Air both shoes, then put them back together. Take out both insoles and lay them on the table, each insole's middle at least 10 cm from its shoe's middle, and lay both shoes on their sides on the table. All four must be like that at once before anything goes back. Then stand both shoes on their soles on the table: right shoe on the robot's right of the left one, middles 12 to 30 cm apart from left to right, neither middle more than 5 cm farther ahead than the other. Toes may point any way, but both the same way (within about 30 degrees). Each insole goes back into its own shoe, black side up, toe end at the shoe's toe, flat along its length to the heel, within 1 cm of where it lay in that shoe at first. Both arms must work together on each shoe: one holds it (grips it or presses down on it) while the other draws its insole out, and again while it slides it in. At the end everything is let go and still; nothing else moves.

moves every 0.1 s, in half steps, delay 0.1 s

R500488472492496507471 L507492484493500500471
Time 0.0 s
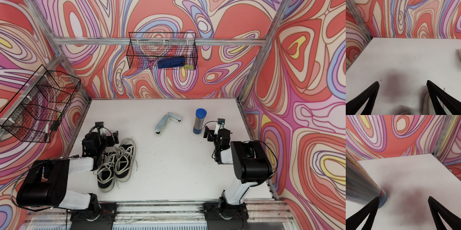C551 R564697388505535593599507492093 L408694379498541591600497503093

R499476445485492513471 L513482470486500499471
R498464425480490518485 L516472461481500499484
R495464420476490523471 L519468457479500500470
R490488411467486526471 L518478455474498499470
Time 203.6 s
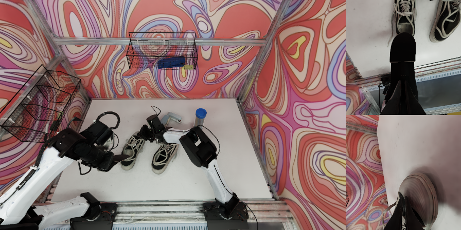C551 R447706381422556527556582491003 L431664319503599512598500479006

R528596465476500479500 L506508534490506503494
R528596465475500477500 L504510530490506503494
R527596463475500477500 L502508527492504502494
R528596465475500477500 L502506527495504503494
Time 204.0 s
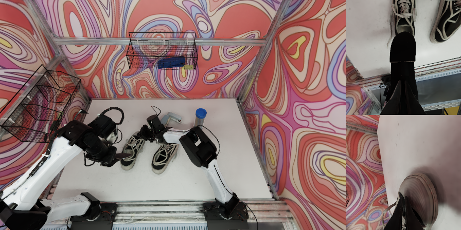C551 R447706381422556528556583492003 L432665323502600506598499478006

R528596465475500477500 L501506525493504504494
R528596465475500477500 L501508525493504504494
R528596465475500477500 L499508526493504504494
R528596465475500477500 L498508524491502505494
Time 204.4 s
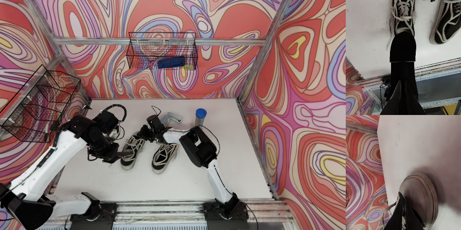C551 R447706381422556528556583492003 L433666327501600503598499478006

R528596465475500477500 L498512524493502504494
R528596465475500477500 L498516524495502503494
R528596465475500477500 L498518520
R528596465475500477500 L498518520
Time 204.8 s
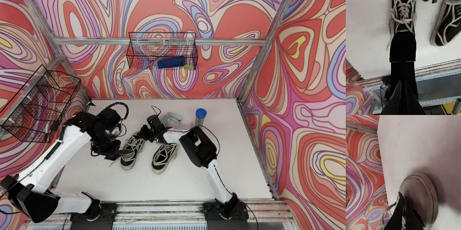C551 R447706381422556528556583492003 L433667330501600501598499478006

R528596465475500477500 L497516518
R528592465475500477500 L497518518498502504494
R528592465475500477500 L495522519497502506494
R528594465475500477500 L495522519497502506494
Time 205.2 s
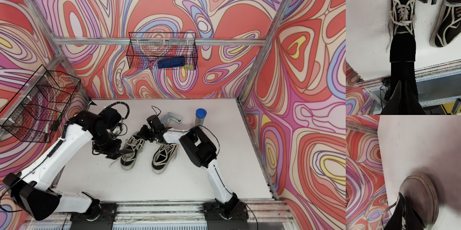C551 R447706382421555528556583492003 L434668331502600500597498478006

R528592465475500477500 L493518516497502506494
R528592465475500477500 L492514509
R528592465475500477500 L491512508
R528592465475500477500 L491510508
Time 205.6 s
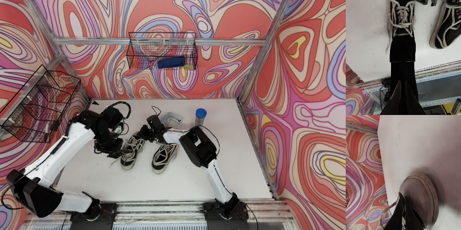C551 R447706382421555528555583492003 L435669332502600500597498477006

R528592465475500477500 L490510506
R528592465475500477500 L491510505
R528592465475500477500 L491508505
R528592465475500477500 L492506502
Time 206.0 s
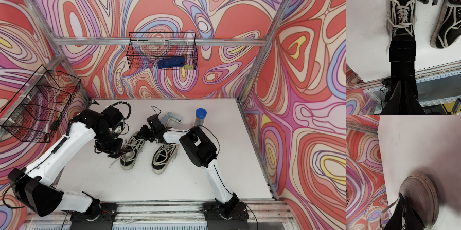C551 R447706382421555528555583492003 L434670333501600498597498477006

R528592465475500477500 L492506502
R528594465475500477500 L494504501
R528592465475500477500 L496504500
R530594464475500477500
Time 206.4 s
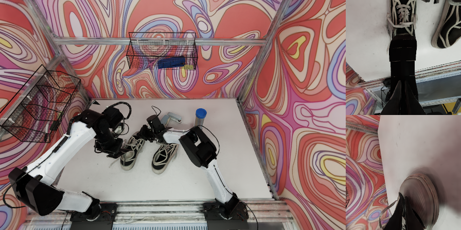C551 R447706382421555528555583492003 L434670333500600498597499477006

R530594464475500477500
R530594464475500477500
R530594464474500476500
R530594464474500476500 L501498497
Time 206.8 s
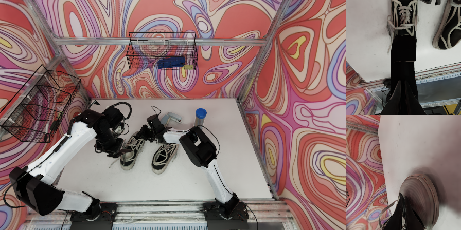C551 R447706382421555528555583492003 L434671334499600499597500477007

R530594464474500476500 L500498496
R530594464474500476500 L500498496
R530594464474500476500 L500498496
R530594464474500476500 L500498496
R530594464474500476500 L500498496
R530594464474500476500 L500498496
R530594464474500476500 L500498496
R530594464474500476500 L500498496
R530594464474500476500 L501498497
R530594464474500476500
R530594464474500476500
R530594464474500476500
R530592464474500476500
R530594464474500476500
R530594464474500476500
R530594464474500476500 L503514510503500498494
R530594464474500476500 L508532521
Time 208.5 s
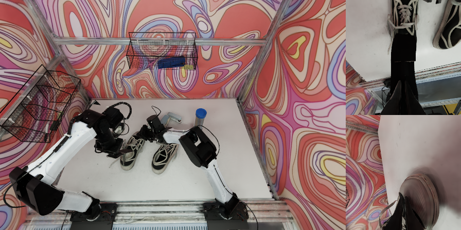C551 R447706382421555528555583492003 L433671333499600498597501476007

R530594464474500476500 L512550528507500496494
R530594464474500476500 L515558535511500496494
R530594464474500476500 L520564539518500494494
R530594464474500476500 L524564542522500494494
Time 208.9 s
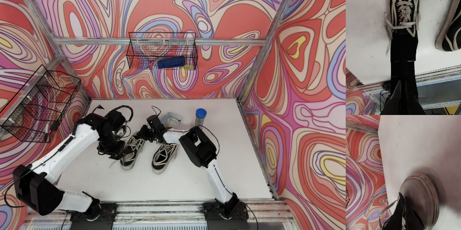C551 R447706382421555528555583492003 L434679335500600499597500477007

R530594464474500476500 L524562546524500493494
R530594464474500476500 L524556551524500493494
R530594464474500476500 L521552557524500493494
R530594464474500476500 L521552560523500496494
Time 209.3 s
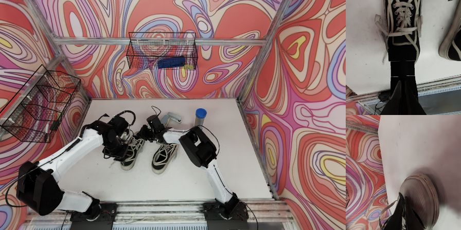C551 R447706382421555528555583492003 L436689338502600505597499477007

R530594464474500476500 L519558561519500496494
R530594464474500476500 L518564559515500498494
R530594464474500476500 L516566556515500498494
R531594466474500476500 L513570550515502498494
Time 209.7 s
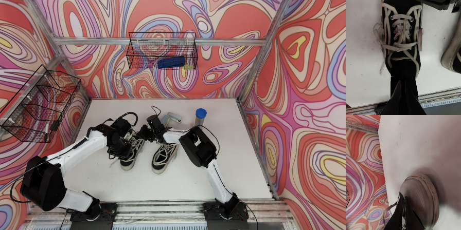C551 R446706381421555527555583493003 L439696343504600509597499477007

R531594466474500476500 L507574549513500499494
R533594465474500476500 L499580542506500503494
R533594465474500476500 L494556526
R533592465474500476500 L493544511
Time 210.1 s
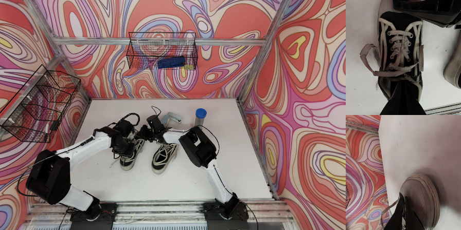C551 R446706382421554527555583493003 L440705349505599514598499478006

R532592463474500476500 L496522509
R532592463474500476500 L497512511
R532592463474500476500 L497512511505502501526
R532592463474500476500 L497512511505502501526
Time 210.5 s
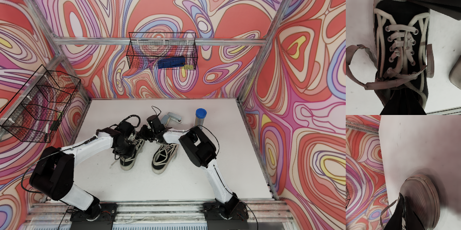C551 R446706382420554527554584493003 L440707349504599514597499478011

R532592463473500474500 L498510508504502502520
R532592463473500474500 L502506508
R532592463473500474500 L506504506
R532592463473500474500 L506502506
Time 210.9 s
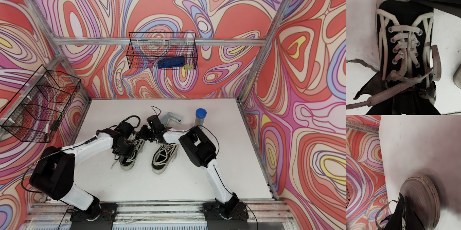C551 R446706382420554527554584493003 L438708349502599515597501477031

R532592463473500474500 L504504500493500500509
R534592462473500474500 L504508495482500501509
R534590462474500476500 L502510492474500503514
R534590462474500476500 L502506492470500504509
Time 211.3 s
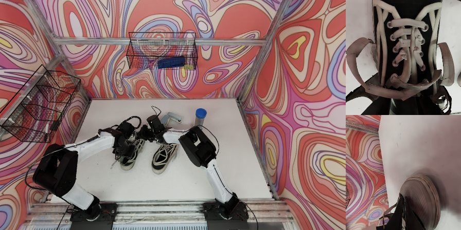C551 R446707382420554527554584493003 L438710348500600507597502476043

R534590462474500476500 L505512493479500500496
R534590462473500474500 L499522494491498501492
R534590462473500474500 L501522497499496498495
R534590462473500474500 L502520499
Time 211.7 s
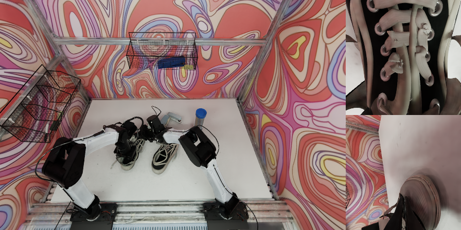C551 R446707382420554527554584493003 L438713346499600498597500475039

R534590462473500474500 L500518500
R534590462473500474500 L498520501
R534590462473500474500 L498522501
R534592462473502474500 L495520496
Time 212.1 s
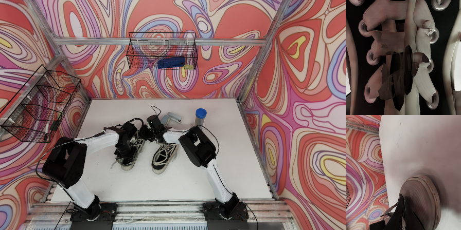C551 R446706382420554527554584493003 L439715347501600499597499475039

R535592461473502474500 L494518494
R535592461473502474500 L494518494
R535594461473502474500 L495498496
R535592461473502474500 L496480498
R535592461473502474500 L497452502503496501500
R535592461473502474500 L498426504507496500500
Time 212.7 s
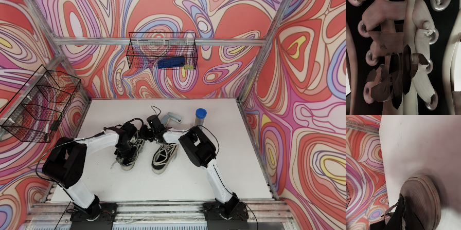C551 R446706382420554527554584493003 L439714347501600499597499475039

R535592461473500474500 L498396504521496497490
R535592461473500474500 L495374499533496493490
R534592462473500474500 L489368485537496492495
R535592461473500474500 L483374475537496492500
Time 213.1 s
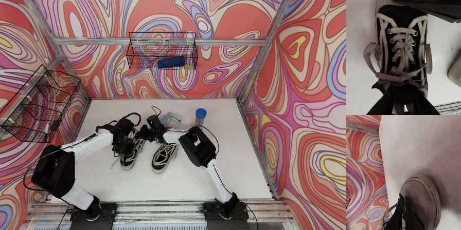C551 R446706382420554528554584493003 L439698350506598517597499476030

R535592461473500474500 L486422471520496498500
R535592461473500474500 L488464472505496501500
R535592461473500474500 L491494477496496505500
R533592460473500474500 L492500479493498504500
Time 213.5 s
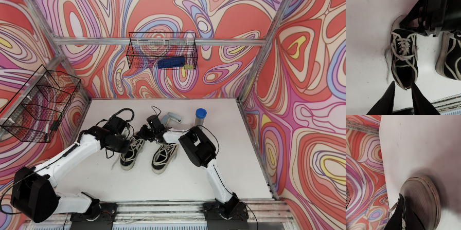C551 R446706382420554528554584493003 L438688349508596528597499476030

R535592461473500474500 L493500481495498503500
R535592461473500474500 L492500482495498503500
R534592459473500474500 L494498485
R535592461473500474500 L497496490
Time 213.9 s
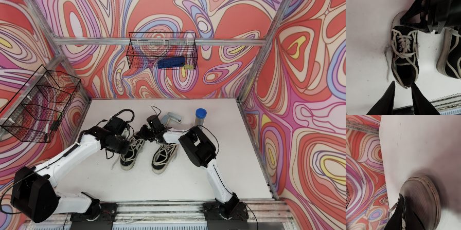C551 R446706382420554528554584493003 L437689347506597525597500477030

R535592461473500474500 L499494494
R535592461473500474500 L499492498
R535592461473500474500 L500494500
R534592462473500474500 L501496502
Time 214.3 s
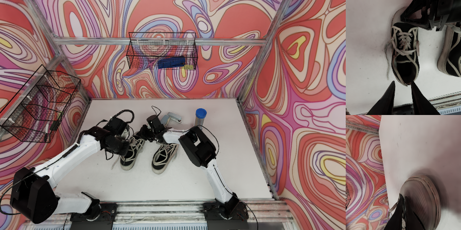C551 R446706382420554528554584493003 L437689346506597525597500477030

R535592461473500474500
R535592461473500474500
R535592461473500474500
R528564468473500474500 L507492500502500499505
R520534475473500474500 L514484496503500498505
R513514479474500476500 L518480494
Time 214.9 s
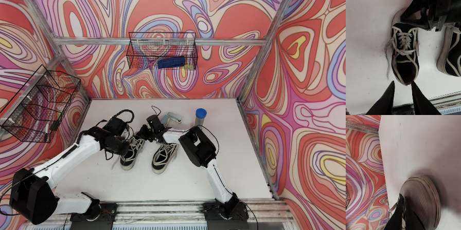C551 R446706382421556527556583491003 L438688345506597525597500477034

R522488478478500478500 L520472495506500499505
R532460479484500484500 L522466499508498498505
R533450481489500488500 L522466501508498498500
R548432470492500491511 L519466501508496498506
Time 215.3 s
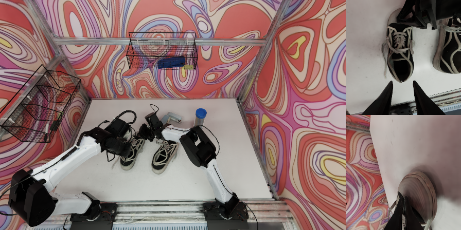C551 R448706380426564521562577484003 L441686344507596527597500475038

R558416464497500495511 L518466499506496499506
R560408463502498499506 L518468499506496499500
R557400463505498504518 L518466499508498498506
R549388465509498508517 L518466499508498498506
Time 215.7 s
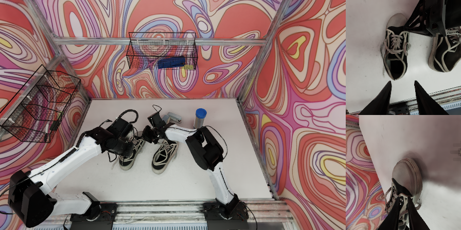C551 R457703372432571517568570479022 L444683343507596529597501476046

R544380468514498513509 L518466499508498498500
R542372469515498514517 L519464501508496498505
R542374469516498516517 L518466499508496498505
R540382470515498514509 L518468499505496497500
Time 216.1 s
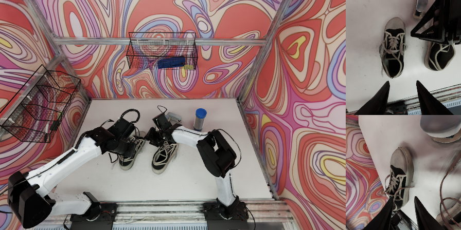C551 R465695364432571517568570478047 L447679341507595531597501476054

R527400482514498513500 L512474500505496497500
R523408487512498514513 L508476502505496497506
R521418488512498514513 L508480502504498500506
R524420486511498512507 L511478503
